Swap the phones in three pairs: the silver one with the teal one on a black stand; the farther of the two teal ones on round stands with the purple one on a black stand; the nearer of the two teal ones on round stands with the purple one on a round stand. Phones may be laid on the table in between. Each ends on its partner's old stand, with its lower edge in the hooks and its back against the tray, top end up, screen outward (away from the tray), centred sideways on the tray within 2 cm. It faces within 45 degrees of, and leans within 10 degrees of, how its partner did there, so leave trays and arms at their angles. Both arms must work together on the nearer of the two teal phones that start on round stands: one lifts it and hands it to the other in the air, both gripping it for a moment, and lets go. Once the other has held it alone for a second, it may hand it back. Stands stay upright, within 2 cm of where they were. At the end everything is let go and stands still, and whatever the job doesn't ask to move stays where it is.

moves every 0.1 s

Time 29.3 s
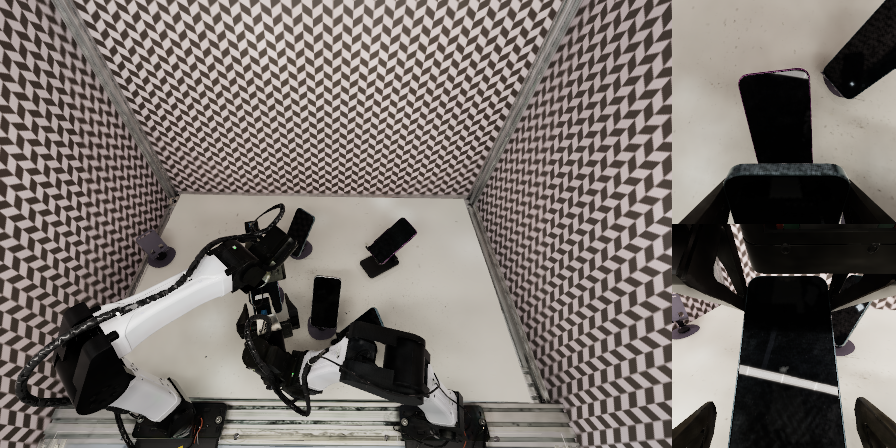C551 R457688337472515595596505527097 L452674355482582555596504526071

R512499472 L500496501
R516496463 L501496501
R519493460 L501497500
R523493469499505500500 L493493505502499499490
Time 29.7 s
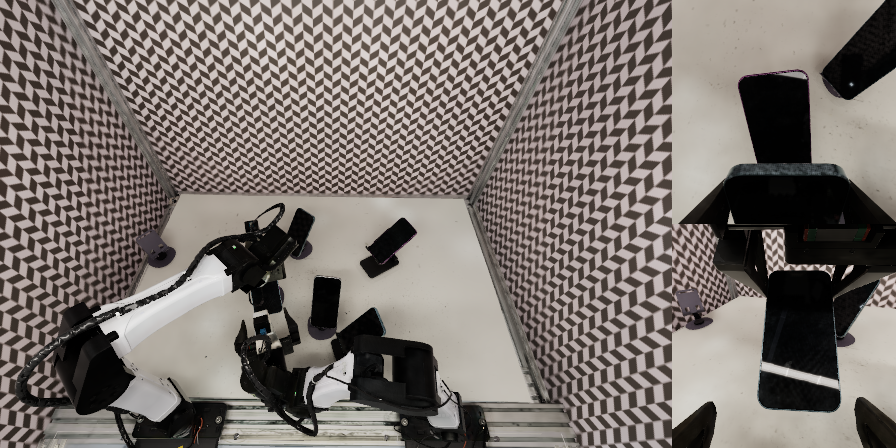C551 R458687324469515594595504531097 L452674355482581555596504526071

R527494479499507500500 L484490509504498498490
R533494495497510500500 L471489514504497499490
R539493504496512500500 L463491517504498500490
R538493507496512500500 L464498515502499502490
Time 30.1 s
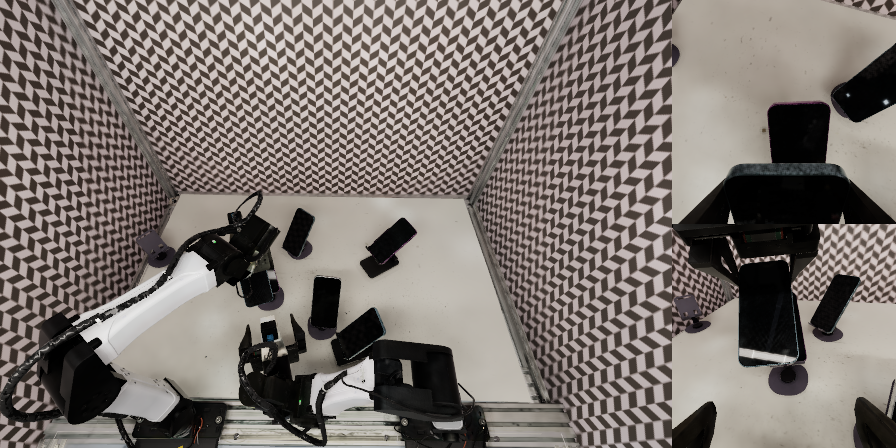C551 R464682321473517595596508526097 L443669359480579558595499533071

R541493511495513500500 L465504514500501503490
R544495517494515500500 L466505515500501503490
R547494521493516500500 L463504517501501502490
R537494515496513500500 L474503513
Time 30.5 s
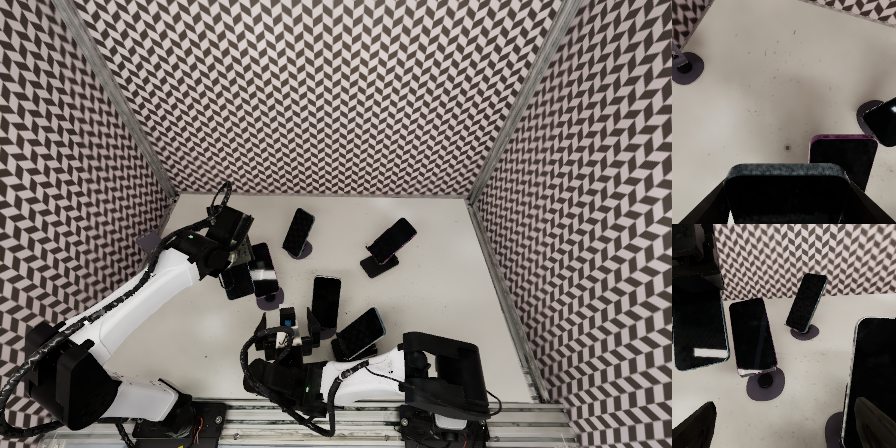C551 R472680325482522596598512515097 L432669363477578557593501536071

R536490515496513501500 L475502514502502502490
R538489517495513501500 L473501515502502502490
R543485521494515502500 L466501518502500502490
R535487516495512502500 L473502514
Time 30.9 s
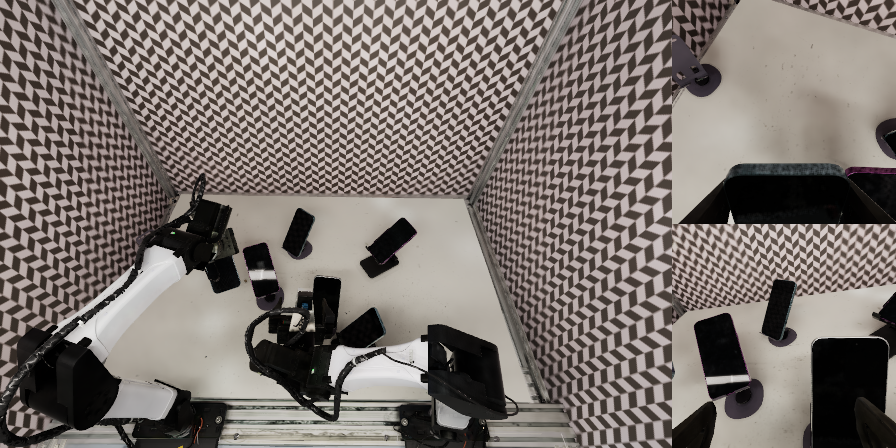C551 R483675332495527596599517500097 L419668368473577558592502540071

R534490514494510501500 L475501514502501501490
R535493515492510500500 L473501516502501501490
R540491519491512501500 L466501520503500501490
R533490515493510502500 L473501517503500502490
